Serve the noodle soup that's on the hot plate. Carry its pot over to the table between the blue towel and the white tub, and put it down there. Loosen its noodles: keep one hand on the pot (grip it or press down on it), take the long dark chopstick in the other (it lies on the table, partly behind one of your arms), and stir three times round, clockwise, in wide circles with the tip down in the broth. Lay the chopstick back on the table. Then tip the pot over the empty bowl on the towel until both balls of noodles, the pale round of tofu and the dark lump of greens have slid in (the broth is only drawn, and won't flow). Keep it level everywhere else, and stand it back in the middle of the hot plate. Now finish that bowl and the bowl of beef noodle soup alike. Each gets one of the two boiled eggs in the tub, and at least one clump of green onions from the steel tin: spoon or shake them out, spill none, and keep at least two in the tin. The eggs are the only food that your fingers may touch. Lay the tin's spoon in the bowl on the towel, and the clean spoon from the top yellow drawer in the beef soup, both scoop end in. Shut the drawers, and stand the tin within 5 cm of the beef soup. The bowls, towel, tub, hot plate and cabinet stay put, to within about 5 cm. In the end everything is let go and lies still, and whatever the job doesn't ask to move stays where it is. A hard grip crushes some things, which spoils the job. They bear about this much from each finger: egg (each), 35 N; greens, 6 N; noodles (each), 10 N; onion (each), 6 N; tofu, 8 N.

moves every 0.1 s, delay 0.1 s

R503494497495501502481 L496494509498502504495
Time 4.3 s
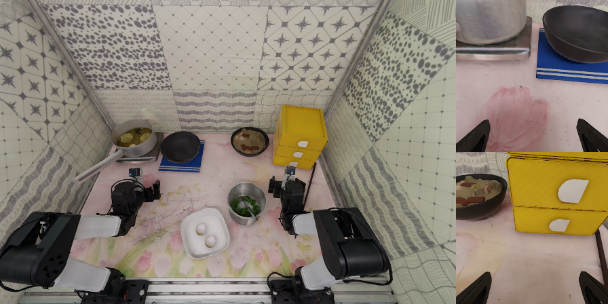C551 R561683362515538591599493487093 L412688358498545589600497504093

R507487493490503504481 L492488518495503509495
R511477490485505506465 L489478531493506515489
R515473489482506508475 L486470539492508518492
R516487483476507509474 L484473537490509520489
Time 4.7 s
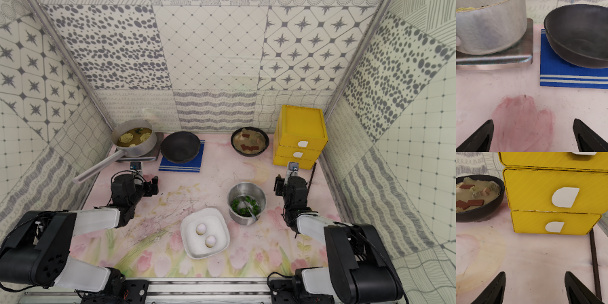C551 R563676361516544589599495485057 L410683365496548587600505502083

R515502477470506509487 L484481531486510521493
R509513477474504508493 L489498517486509517500
R509512476475505508494 L487502513485509517494
R510508475475505509494 L483500513485509518494
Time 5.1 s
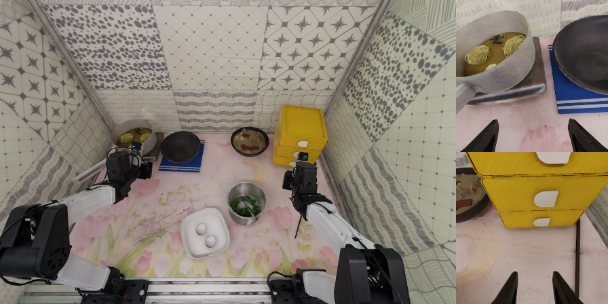C551 R567672359517562577598499480036 L405674376492553585597523494073

R513501477475506509495 L476492516486509520493
R514500478475507510500 L473487516487510522500
R513509475473507510500 L469492507486510523500
R511514472471507511500 L466498501485510523500
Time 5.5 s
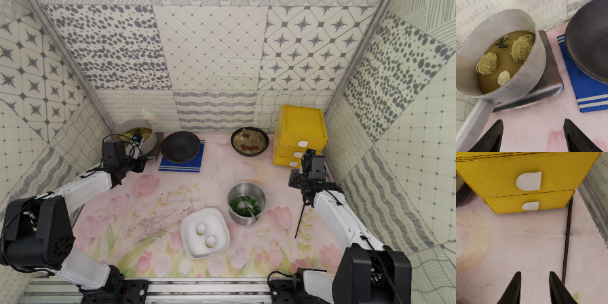C551 R572670355516577561597501474030 L398670382488560579591539484066

R511515471472507511500 L462503493484510523500
R511514472472507511500 L459503489485510523500
R511517472473506511500 L458502487486510523500
R510519473474506510500 L459501488487510523500
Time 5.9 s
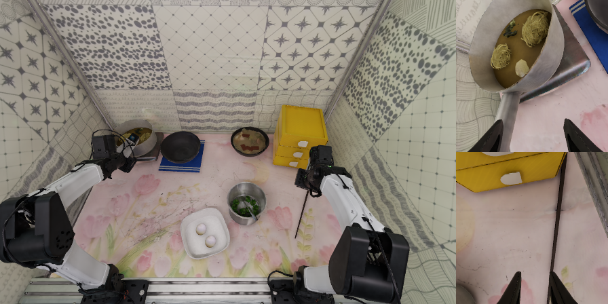C551 R577674350511591539594502466030 L386670380481567572579554470065

R505515477480504508500 L471499493491509517500
R504517479482504507500 L478498496493508514500
R504517482484503506500 L482497498494507511500
R506517485485504506500 L482496498495505510500
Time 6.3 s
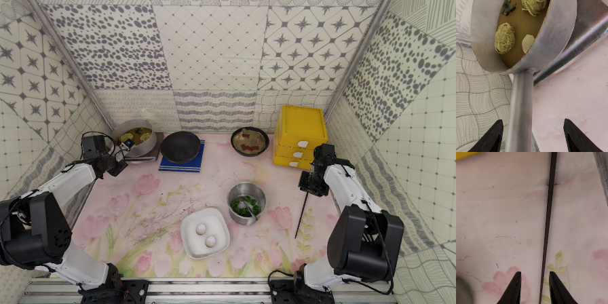C551 R580679345506597521592502462030 L378671377475570567567563460065

R505515487487503505500 L483496499496504509500
R504511489490502504500 L489496501498502506500
R503508491492502504500 L493496502499502504500
R503507492493502503500 L495496503
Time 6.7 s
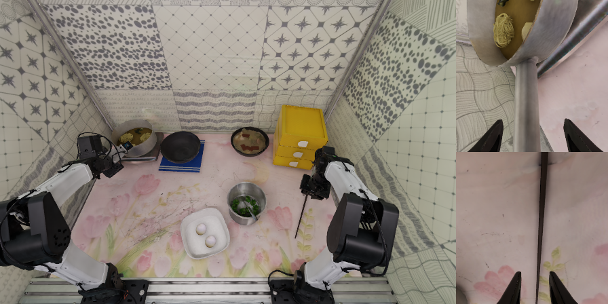C551 R582685342503600509591501458030 L374671376472571565560566454065

R503507493493502503500 L496496504
R503507493493501503500 L496496504
R503506493493501503500 L496496504
R502505493493501503500 L496496503
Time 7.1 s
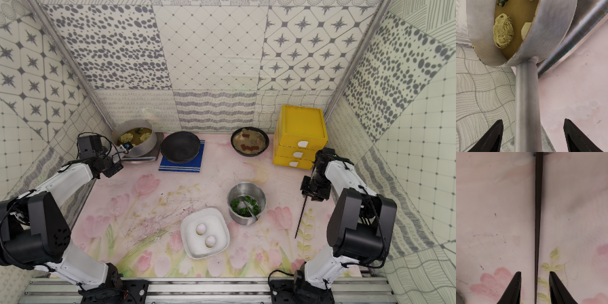C551 R582688341501600505590501457030 L373671376472571565558566453065

R501502494495501503500 L497498502
R500500494496500502500 L499499501
R500499494497500502500
R500499495497500501500
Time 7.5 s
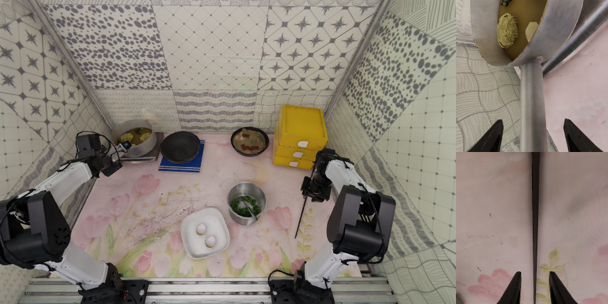C551 R583689340500600502590501456030 L372670377471570565558567454065

R500499495497500501500
R500499495497500501500
R500499496497500501500
R500499497
R500500498
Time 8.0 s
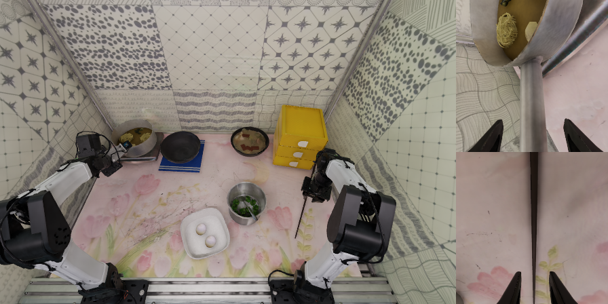C551 R583689339499600500590501456030 L372670377471570565558567454065

hold
hold
hold
hold
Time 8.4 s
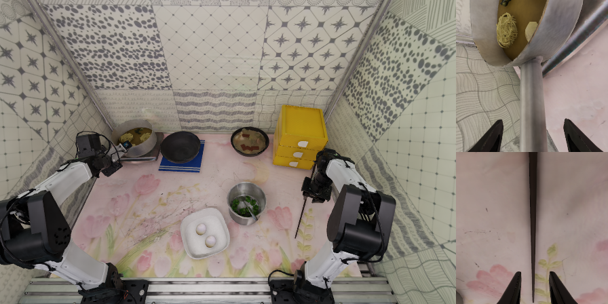C551 R583689339499600499590501456030 L372670377471570565558567454065

hold
R499511499 L498507508
R497522497 L495515515
R497522497 L495514515
R497523498 L494513515501499500495
R499519502 L493506516503499500495
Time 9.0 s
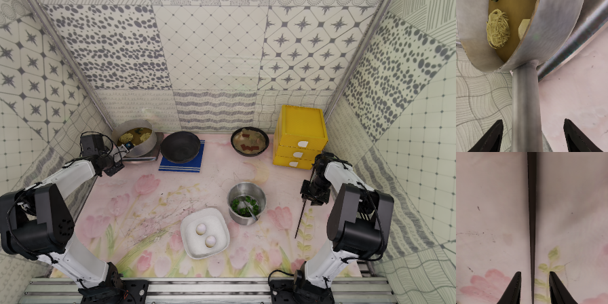C551 R583693337498600497590500456030 L372676379472573563559565452064

R499518502 L492504518505499501500
R498515500 L493503514504499501500
R498513500 L494504511503500500500
R498512500 L493502510503499500500
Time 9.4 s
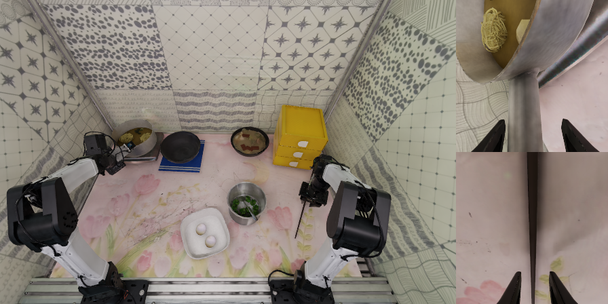C551 R583697338498600498590501456030 L371679383471572563559565452061

R498512500 L493501511504500500500
R498512499 L494502510503500500500
R498512499 L495503510503500500500
R497512498 L496502510503500500500
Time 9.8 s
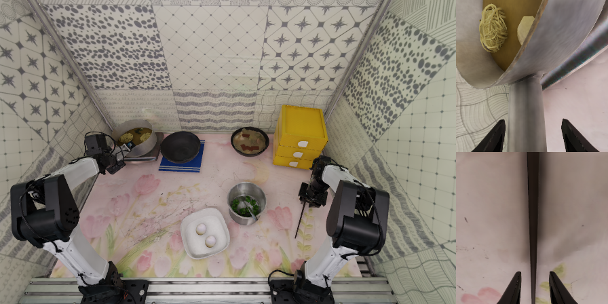C551 R583699339499600499590501456030 L369680385471572563559565453061

R497511498 L497503508
R497508498 L497503506
R497506499 L498504504
R497505498 L498504503
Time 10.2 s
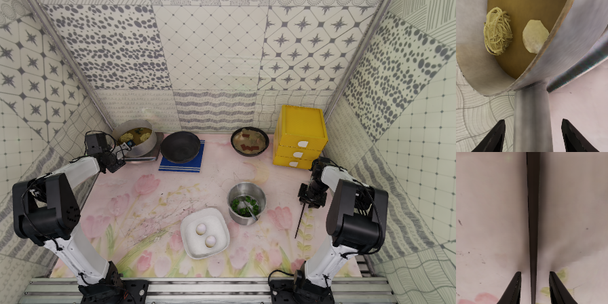C551 R583701338499600499590501456030 L369680387470571564559566454061

R497505498 L498504502
R497505497 L498504502
R498504498 L498504501501500500460
R499503499 L498504500500500500460
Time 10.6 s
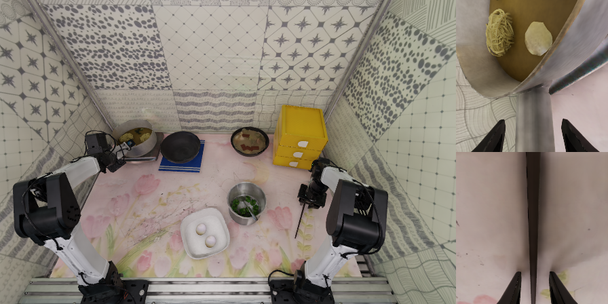C551 R583701338499600499590501456030 L369680387470570565559567454061

L498503499500500500460
L499503498500500500471
L499503498500500500471
L499503498499500500471
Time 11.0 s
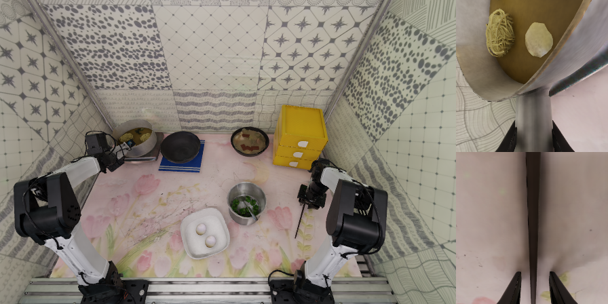C551 R583702338499600499590501456030 L368680388471570565559567454030

L499503498
L499503498
L500503498
L500503498
L500503498
L500503498
L500503498
L500503498
L500503498
L500503498
L500503498
L500503498
L500503498
R499503500 L497491504504499501490
R499507500 L494479510508498503490
R499506500500500500469 L492468516512498505490
R499506499500500500469 L489457521516497506490
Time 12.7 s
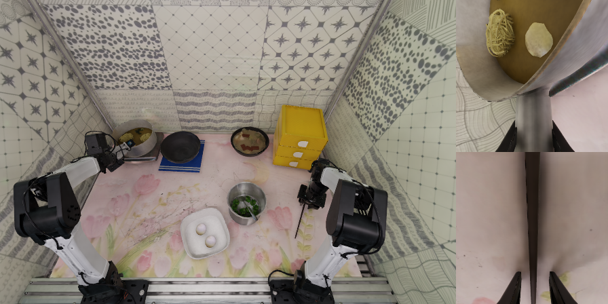C551 R583702338499600499590501456021 L368680388471570565558567454030

R499507498499500501488 L490457521516498506490
R499507497498500501495 L490457521515498506490
R499506497499500501495 L490458521515498506490
R499507497498500500495 L490458521515498506490
R499506497 L490458521515498506490
R499506497 L490458521515498506490
R498492492500500500495 L490458521515498506490
R497478487 L490459521515498506490
R497477487501500500495 L491459520515498505490
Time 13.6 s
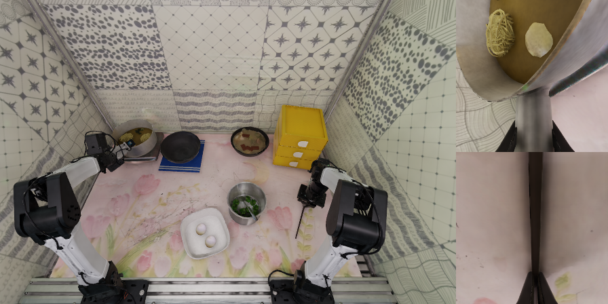C551 R583702338499600500590501456006 L368680388471570566558567454030

R496465486507500498495 L491460520515497505490
R496455486514500496495 L491461519515497504490
R496448485518500494495 L491462518515496503490
R498444491521500493495 L492464517515496503490
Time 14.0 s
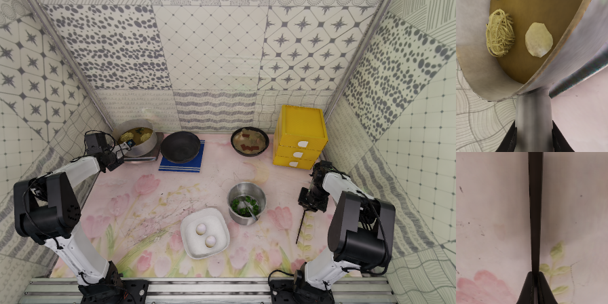C551 R580695332500600504590502456006 L368679389470569566555569453030

R499445494522500493495 L493465517515496502490
R499455495518500494495 L495466517515498501490
R500454497519500494495 L497468517515499500490
R500452500521499493495 L500469518515500500490
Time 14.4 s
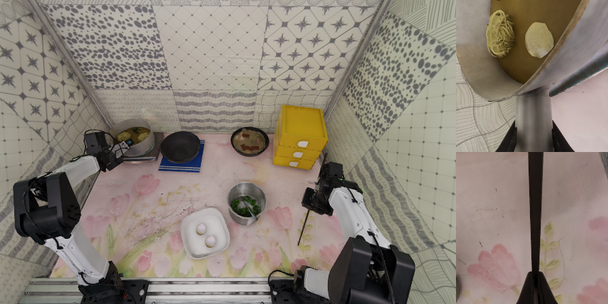C551 R579681329506597524590505456006 L366678388466568565555570455030

R500458501518499494495 L501469518515501500490
R495455503519497496495 L501469519515502500490
R490453505519494497495 L500469519514502501490
R489455505518493498495 L499469519514502501490
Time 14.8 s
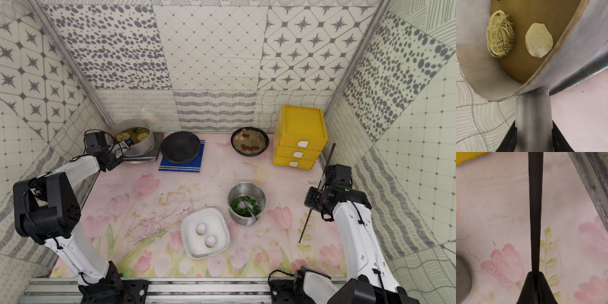C551 R579670328509592539590509458006 L366679388466569564557569455030

R480449508519488500495 L501448517517503501490
R473445511520484502495 L503426516519504501490
R477452511517486501495 L504428517520504502490
R477452510517486502495 L508425506521506502490
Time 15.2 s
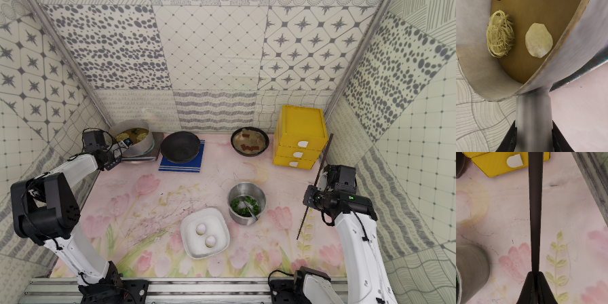C551 R572661329503586551594516469006 L365677386466571562558567454030

R476454509516485502495 L512428498522507502490
R474453509516484502495 L514435491520508501490
R472450509517483502495 L517449482518509501490
R471450509517483503495 L520466476514510501490
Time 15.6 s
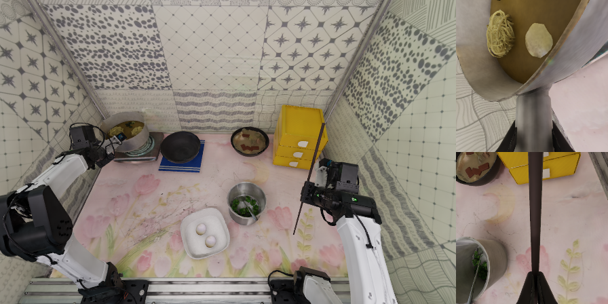C551 R566655331493582557596522481006 L366664382466567566557570458030

R470451508517483503495 L522481473511510501490
R469453508518483503495 L522489472508510501490
R468454508518483504495 L522490473508511501490
R467454509519484504495 L522487474509511501490
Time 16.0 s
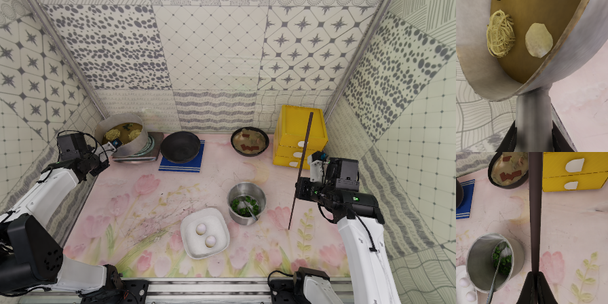C551 R556647333478575562596528499006 L370657367468566568557571458030

R466452511521483504495 L525483477511511502490
R465452513522483504495 L528481480512510502490
R467453513522484504495 L530482484513511502490
R465454515523484504495 L535488488513511502490
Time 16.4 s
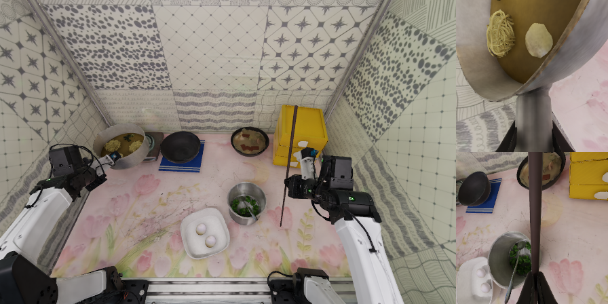C551 R547643334466570562593533514006 L374656354470567567555570455030

R464455516523484505495 L542494492511513502490
R465458515522484505495 L543499496509512501490
R464462515521485506495 L546504501509512500490
R463465515521485506495 L546505504509510500490
